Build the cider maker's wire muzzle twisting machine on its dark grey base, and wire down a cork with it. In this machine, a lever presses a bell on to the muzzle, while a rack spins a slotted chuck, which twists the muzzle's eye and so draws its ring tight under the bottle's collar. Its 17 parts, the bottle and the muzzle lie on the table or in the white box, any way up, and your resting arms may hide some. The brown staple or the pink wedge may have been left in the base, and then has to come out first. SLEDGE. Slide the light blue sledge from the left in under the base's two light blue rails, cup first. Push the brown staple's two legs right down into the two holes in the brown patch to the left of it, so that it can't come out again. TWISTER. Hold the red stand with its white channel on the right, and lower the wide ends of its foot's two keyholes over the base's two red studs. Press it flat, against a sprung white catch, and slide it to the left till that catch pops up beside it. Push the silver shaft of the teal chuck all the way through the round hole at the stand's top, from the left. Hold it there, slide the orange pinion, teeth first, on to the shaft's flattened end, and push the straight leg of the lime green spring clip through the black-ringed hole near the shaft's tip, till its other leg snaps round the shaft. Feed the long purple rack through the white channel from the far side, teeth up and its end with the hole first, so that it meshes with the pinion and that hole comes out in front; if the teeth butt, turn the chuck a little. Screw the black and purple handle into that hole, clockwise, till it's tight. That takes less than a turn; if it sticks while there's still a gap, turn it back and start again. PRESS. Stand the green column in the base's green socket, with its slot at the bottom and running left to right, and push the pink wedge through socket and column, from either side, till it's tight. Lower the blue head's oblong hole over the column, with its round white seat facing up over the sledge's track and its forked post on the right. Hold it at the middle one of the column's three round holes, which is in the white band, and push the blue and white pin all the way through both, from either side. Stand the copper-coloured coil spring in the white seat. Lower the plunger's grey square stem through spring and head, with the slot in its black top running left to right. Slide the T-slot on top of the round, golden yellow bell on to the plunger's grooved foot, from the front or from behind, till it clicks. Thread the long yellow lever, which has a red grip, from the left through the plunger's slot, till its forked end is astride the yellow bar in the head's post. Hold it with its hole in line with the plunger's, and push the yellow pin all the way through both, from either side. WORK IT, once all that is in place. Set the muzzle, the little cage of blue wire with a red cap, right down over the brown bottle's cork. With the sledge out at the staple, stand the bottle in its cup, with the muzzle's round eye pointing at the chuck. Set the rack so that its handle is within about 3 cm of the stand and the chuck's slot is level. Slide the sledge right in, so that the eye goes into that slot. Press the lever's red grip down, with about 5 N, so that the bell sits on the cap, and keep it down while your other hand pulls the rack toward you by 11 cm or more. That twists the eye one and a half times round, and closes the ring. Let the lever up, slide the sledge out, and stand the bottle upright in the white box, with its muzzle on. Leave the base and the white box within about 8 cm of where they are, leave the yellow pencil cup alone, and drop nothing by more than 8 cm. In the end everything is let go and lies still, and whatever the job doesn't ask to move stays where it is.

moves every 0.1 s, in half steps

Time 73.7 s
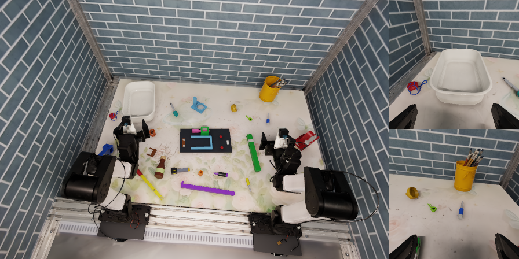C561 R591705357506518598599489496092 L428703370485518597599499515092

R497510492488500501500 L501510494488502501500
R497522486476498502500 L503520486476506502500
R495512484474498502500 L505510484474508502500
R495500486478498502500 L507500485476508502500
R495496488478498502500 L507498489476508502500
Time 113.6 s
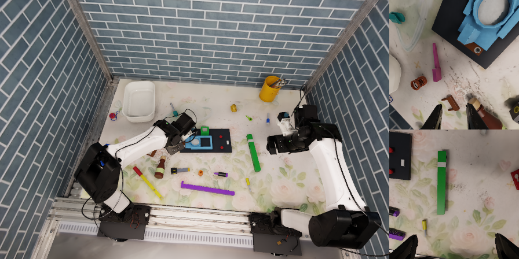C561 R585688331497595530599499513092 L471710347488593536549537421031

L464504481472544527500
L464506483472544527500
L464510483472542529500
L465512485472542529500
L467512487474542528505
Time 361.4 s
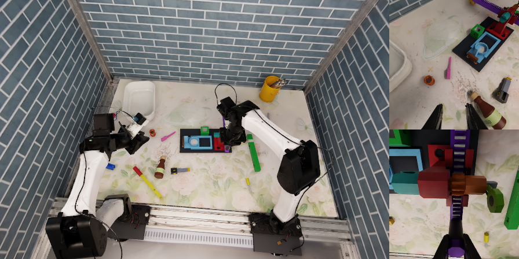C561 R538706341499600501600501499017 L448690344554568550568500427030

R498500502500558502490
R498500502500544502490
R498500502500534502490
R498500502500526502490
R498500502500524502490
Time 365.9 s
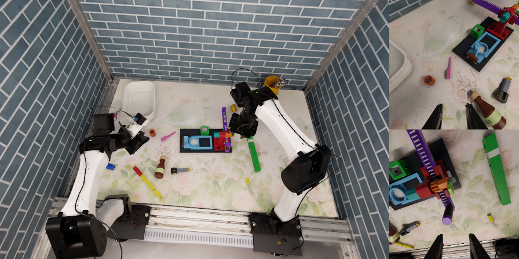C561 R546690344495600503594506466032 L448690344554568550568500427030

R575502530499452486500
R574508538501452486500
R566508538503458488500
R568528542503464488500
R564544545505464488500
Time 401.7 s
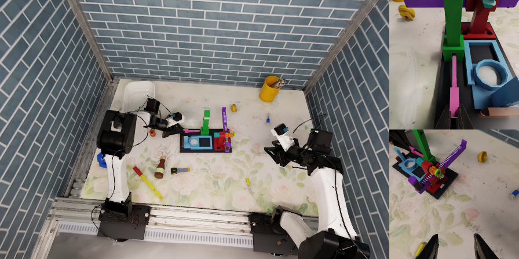C561 R576690334455566560580501560043 L487726372586550500501498400009

L502504504
L502504502
L502504502
L500504502
L500504500
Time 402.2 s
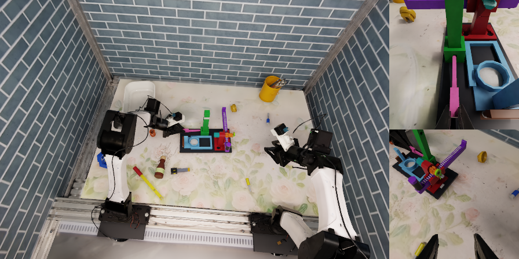C561 R576690334455566560580501560043 L488726372587550500501499400009

L498506500
L498506498
L498504498
L498502498
L500500498
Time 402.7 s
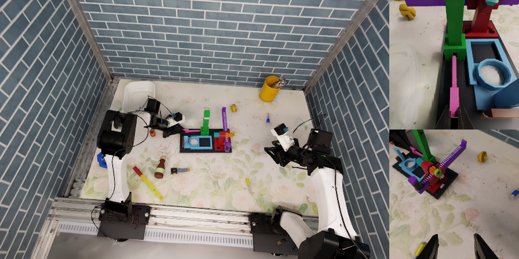C561 R576690334455566560580501560043 L487727372586551501502499400009

hold
hold
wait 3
L502496500
L504494500
L506494499
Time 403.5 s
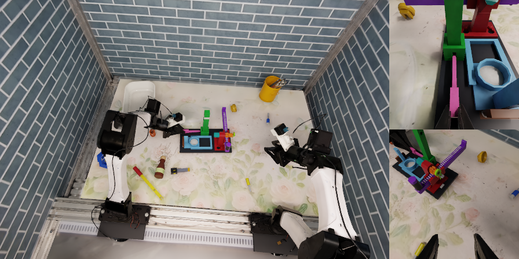C561 R576690334455566560580501560043 L488727372586551501501499400009

L506494501
L508496503
L508498503
L506498503
L504498504
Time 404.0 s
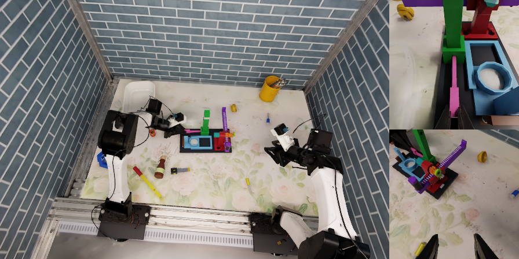C561 R576690334455566560580501560043 L489727372586551500501499400009

hold
hold
hold
L508498505
L519498506
L527498506
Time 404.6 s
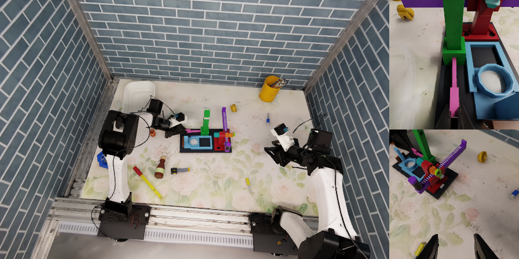C561 R576690334455566560580501560043 L490727372586551501501499400009

L531496507
L533496505
L533498505
L533498505
L532498503
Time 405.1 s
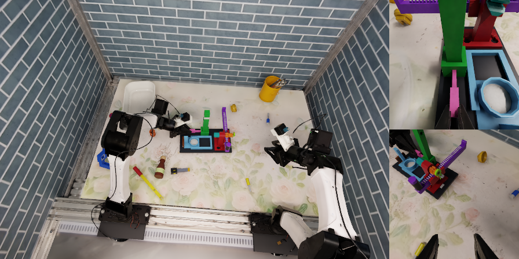C561 R576690334455566560580501560043 L496726372586552501502500400009

L524498504
L522498502
L520498502498502498492
L522496500500504496492
L524492498501506494492
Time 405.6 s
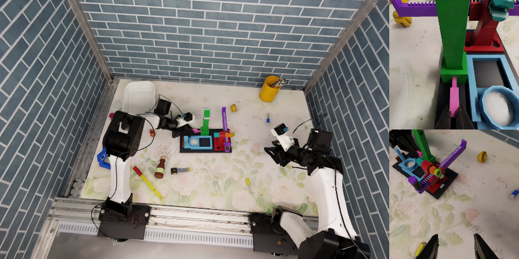C561 R576690334455566560580501560043 L499726372585552501502499400009

L530486495501508492492
L528486496501508492492
L528486496501508492492
L528486498501508492492
L528486496501508492492
L528486496501508492492
L526486496501508492492
L518486496501508492492
L516488497501508492492
L514488497503506492492
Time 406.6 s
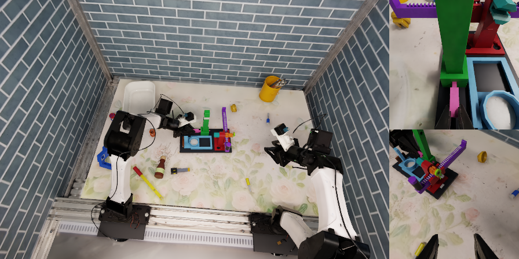C561 R576690334455566560580501560043 L500726372585552500502498400009

L514488497503506492492
L514488497505506492492
L514488497505506492492
L514488497505506492492
L514488497505506492492
L514488497505506492492
L514488497505506492492
L514488497505506492492
L504496500502502498492
L492502505500498502492
L492502505500498502514
L494502503500498502506
L494502503
L483508508498494502500
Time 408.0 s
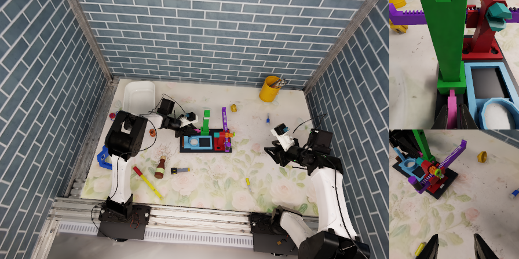C561 R576690334455566560580501560043 L502725372586551499500499400015

L477510508496494504500
L477510508496494504500
L478510506498494504500
L482510504496496504513
L482510504496496504513
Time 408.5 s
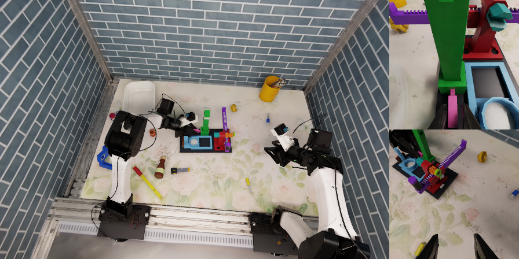C561 R576690334455566560580501560043 L502725372586551499500498400024

L486510501498496504508
L492508501
L496508498
L498506498
L498508496
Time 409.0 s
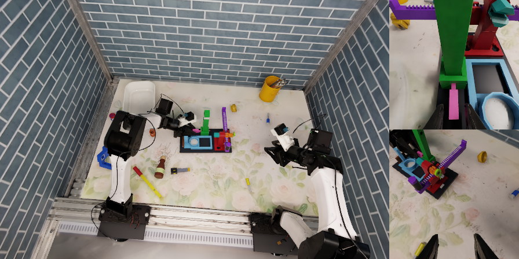C561 R576690334455566560580501560043 L500726372586551500501497400028

L498506496500500502500
L487496493500502502500
L475488492498504500500
L451474492496500502500
L435458494496498504500
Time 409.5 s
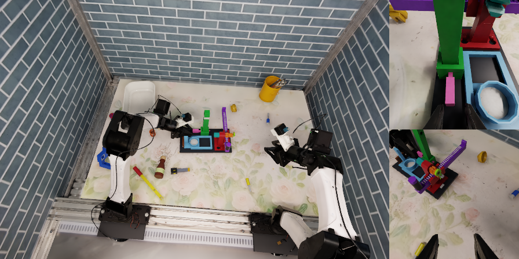C561 R576690334455566560580501560043 L495727371585553499502494400028

L423450491491486513500
L420442483488478519500
L444452483491482517500
L444460475486478521500
L435468470482472524500
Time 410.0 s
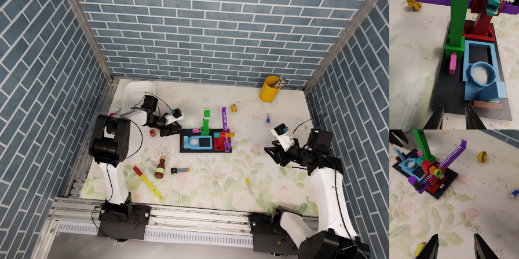C561 R576690334455566560580501560043 L483720370580560504512491401028

L441474471482474522500
L433466472484472521500
L431466472484470523500
L437474469484474521500
L431476468484474521500
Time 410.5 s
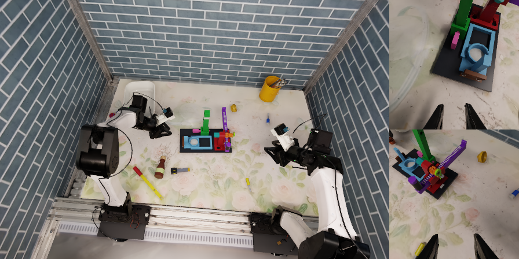C561 R576690334455566560580501560043 L469715364569571511531485406028

L425480464482474522500
L429484464482474522500
L422484461484474521500
L420484459484474523500
L420488459484474521500
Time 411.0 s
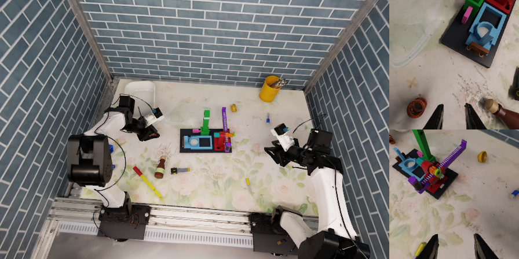C561 R576690334455566560580501560043 L454712359557580515548482414028

L416490459484474521500
L416494457484474521500
L414494455484474523500
L412494455484474523500
L412494455484474523500
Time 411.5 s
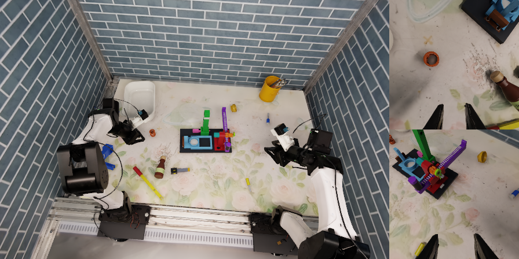C561 R576690334455566560580501560043 L437712353544588516564482425028

L414494455484476523500
L414496457484474525500
L414496457484474525500
L422494463486476523500
L420494463486472525500
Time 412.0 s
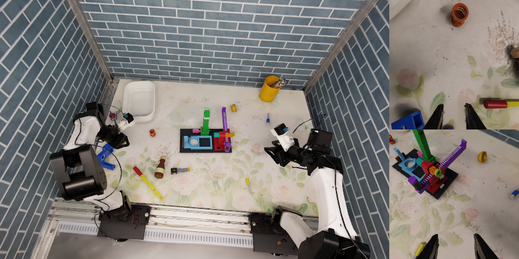C561 R576690334455566560580501560043 L420713346529595514578485439028

L417494465484468527500
L431492472488474523500
L431494474488472523507
L434494476488472523507
L442492481490474521500
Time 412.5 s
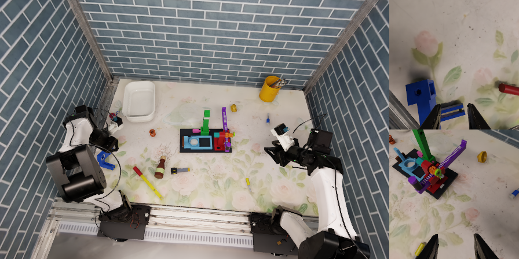C561 R576690334455566560580501560043 L407714341515598509588491454034

L446494483492476519500
L453494486491478517500
L457494488491480517500
L461494491493482515500
L472492496495488510500
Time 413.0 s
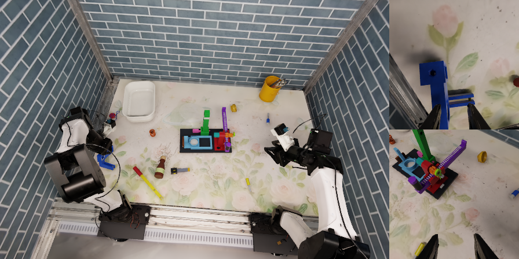C561 R576690334455566560580501560043 L400715338507600505593496464034

L474492498497488510500
L476492498497490510500
L474492496497488510500
L472492496497488510500
L472494496497486508500
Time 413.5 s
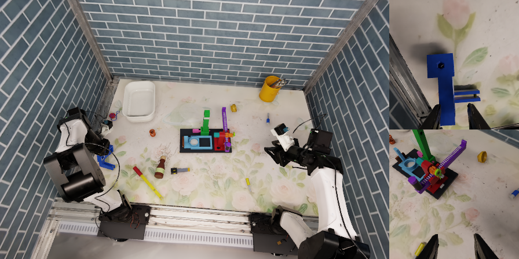C561 R576690334455566560580501560043 L397715336503600503595498468034

L478492500497490508500
L482490504499492506500
L486488505501494506500
L488488505501496506500
L490490505500496504500
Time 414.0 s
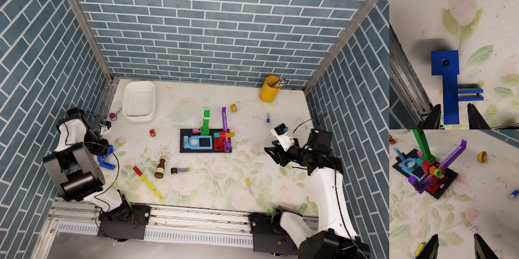C561 R576690334455566560580501560043 L396716336502600502595499470034

L490490505500496504500
L492490503
L496494498
hold
hold
